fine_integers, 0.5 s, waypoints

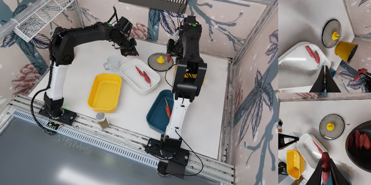R 452 -177 203, 28 42 -86, 25 -90 -35, 21. L 453 12 141, 30 -53 -79, 41 -68 61, 4. Camera -252 -246 842, 53 18 -83, 33 -94 0
45186,-17741,20265,-26852,-2695,-4672,2107,45303,1186,14068,24059,6607,2001,417

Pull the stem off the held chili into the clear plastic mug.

51645,-29369,16923,-31066,-4542,-4881,1902,42210,14460,11730,28651,13917,2082,104
